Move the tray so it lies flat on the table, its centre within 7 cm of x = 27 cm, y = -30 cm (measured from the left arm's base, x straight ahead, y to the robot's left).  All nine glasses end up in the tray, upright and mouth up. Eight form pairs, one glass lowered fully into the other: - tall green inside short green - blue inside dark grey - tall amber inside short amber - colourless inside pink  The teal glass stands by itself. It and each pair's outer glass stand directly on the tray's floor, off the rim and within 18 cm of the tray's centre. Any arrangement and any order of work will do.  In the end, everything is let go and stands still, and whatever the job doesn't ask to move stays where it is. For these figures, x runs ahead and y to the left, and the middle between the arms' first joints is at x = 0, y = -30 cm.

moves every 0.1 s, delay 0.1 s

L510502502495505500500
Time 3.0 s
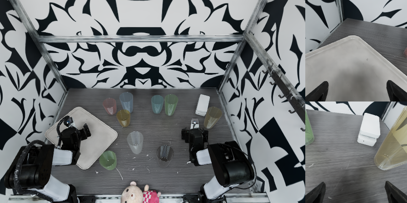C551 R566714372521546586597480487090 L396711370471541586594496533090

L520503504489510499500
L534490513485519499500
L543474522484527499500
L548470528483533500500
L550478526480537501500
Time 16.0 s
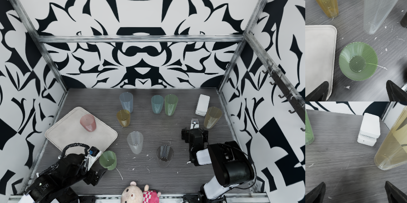C551 R566714372521546586597480487090 L443700315543569558581500441089

L515528518503500498500
L518523523
L521517527502500499500
L519513526501499500500
L516513523500499501500
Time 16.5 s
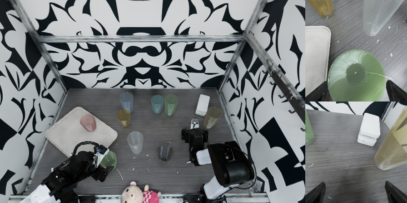C551 R566714372521546586597480487090 L449711323541573555580500440089

L510507515
L505499510503499498500
L502495506504499497500
L501495504503499497500
L500498502
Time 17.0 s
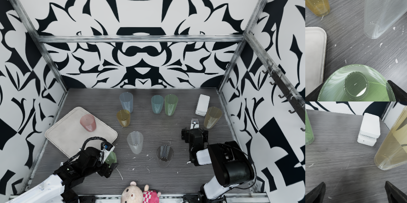C551 R566714372521546586597480487090 L452713326541573555580500440089

hold
L498501499
L498502499
L498503499
L498504499
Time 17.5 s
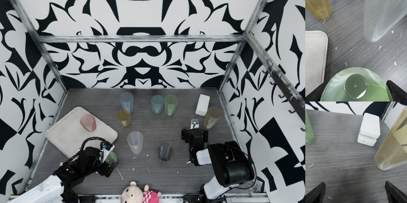C551 R566714372521546586597480487090 L452711326542571556580500440089

L498505499
L498505498
L498504499
L499502499
hold
hold
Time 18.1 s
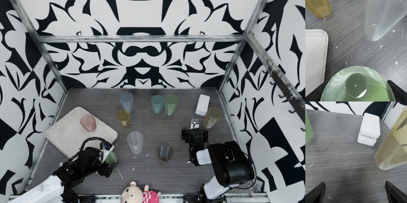C551 R566714372521546586597480487090 L451712326541572556581500441089

hold
L500500499500500501470
L500500499500500501470
L493494498498497502478
L485489498496493503479
L469475505496485503479
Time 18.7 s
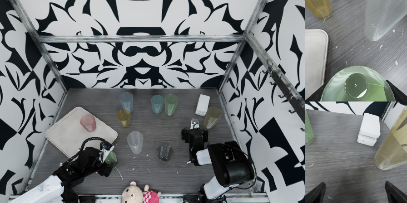C551 R566714372521546586597480487090 L450712325540573555581500441082

L457462514498478502490
L444458526502470499490
L437463530504466498490
L433480531504465499490
L434489532504466499490
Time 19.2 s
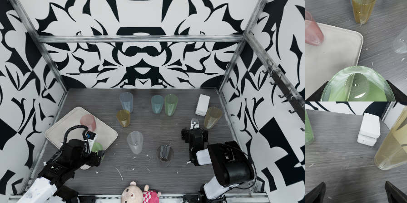C551 R566714372521546586597480487090 L429700335516571569597499478082

L439496532504471500490
L443497535505476500490
L457497532508483500486
L468500527507489501486
L484505519508496501486
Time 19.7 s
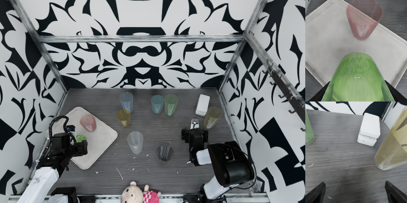C551 R566714372521546586597480487090 L406706343491574566599500513074

L492511513507498501490
L498514506504500501490
L500511504502501501490
L500501505503501501490
L500496506504501501490
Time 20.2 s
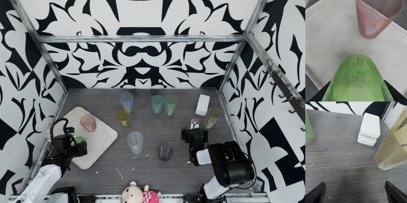C551 R566714372521546586597480487090 L404713343490574567599500516074

L500495506503501501490
L500496505503501500490
L500496504
L500496504
L500497503
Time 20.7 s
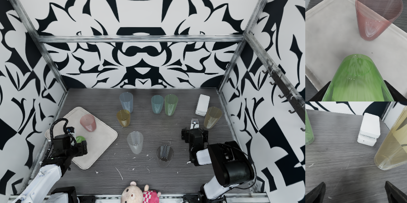C551 R566714372521546586597480487090 L404712344490573568599499516074

L500498502
hold
hold
hold
hold
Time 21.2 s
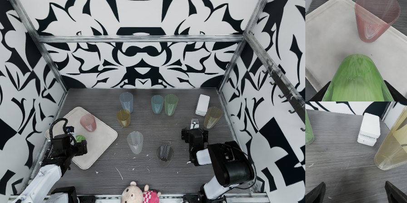C551 R566714372521546586597480487090 L404711345490572569599499515074

L498504494493496499490
L497508489486491498490
L498508486478486496490
L498504486473482495490
L502501486469480492490
L504503482464478490490
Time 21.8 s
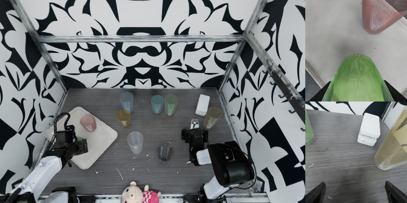C551 R566714372521546586597480487090 L405713344488586550596498526074

L505505479461476487490
L506505477460476486490
L506505476463477485490
L506505476466478484490
L505505477471481486490
